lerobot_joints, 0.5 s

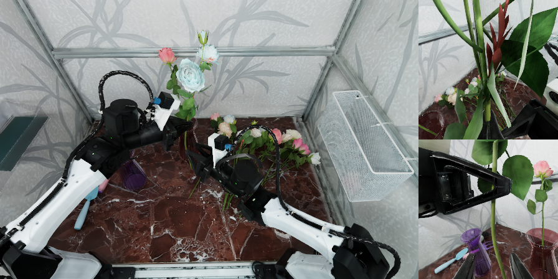R joints 44 70 43 36 -5 13, 291 -7 335, 65 75 13, 76 -62 -22, 39. L joints -31 81 87 -19 28 5, 328 6 407, 47 -86 -21, -87 -49 3, 1. Camera -114 -51 882, 63 -1 -78, -2 -100 0
{"right_j1.pos": 44.0, "right_j2.pos": 70.2, "right_j3.pos": 42.6, "right_j4.pos": 35.8, "right_j5.pos": -5.4, "right_j6.pos": 13.0, "right_grip.pos": 41, "left_j1.pos": -31.3, "left_j2.pos": 81.3, "left_j3.pos": 86.8, "left_j4.pos": -19.1, "left_j5.pos": 28.2, "left_j6.pos": 4.9, "left_grip.pos": 1}

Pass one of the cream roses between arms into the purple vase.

{"right_j1.pos": 38.2, "right_j2.pos": 58.0, "right_j3.pos": 38.1, "right_j4.pos": 19.3, "right_j5.pos": -4.0, "right_j6.pos": 18.4, "right_grip.pos": 43, "left_j1.pos": -29.1, "left_j2.pos": 77.8, "left_j3.pos": 88.2, "left_j4.pos": -23.6, "left_j5.pos": 22.3, "left_j6.pos": 3.6, "left_grip.pos": 0}
